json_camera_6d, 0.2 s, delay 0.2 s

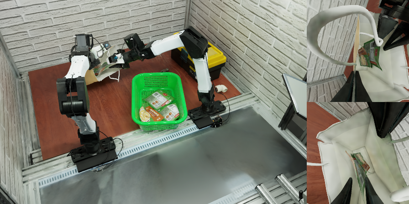R -227 -202 1376, -89 26 38, -29 -96 -3, 27. L -306 -223 1298, -5 -17 98, 54 82 17, 2. Camera 1025, 0 -70 -71
{"right": {"position": [-0.227, -0.202, 1.376], "rotation": [-0.353, 0.134, -0.926, -0.292, -0.956, -0.027], "gripper": 0.027}, "left": {"position": [-0.306, -0.223, 1.298], "rotation": [0.838, -0.543, -0.053, 0.543, 0.822, 0.173], "gripper": 0.002}}

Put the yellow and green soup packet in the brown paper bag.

{"right": {"position": [-0.174, -0.206, 1.333], "rotation": [-0.381, 0.097, -0.919, -0.280, -0.960, 0.015], "gripper": 0.037}, "left": {"position": [-0.306, -0.223, 1.299], "rotation": [0.838, -0.543, -0.053, 0.543, 0.822, 0.173], "gripper": 0.000}}
